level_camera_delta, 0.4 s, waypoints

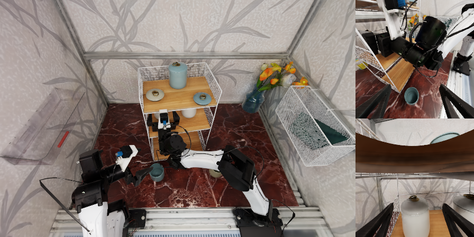R -67 541 493, -14 -34 93, 99 4 16, 94. L -131 596 279, 78 28 56, 59 0 -81, 94. Camera 880, 0 77 63, 100 -1 0

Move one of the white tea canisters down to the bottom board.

R492524525497500494501 L500500500500500500501
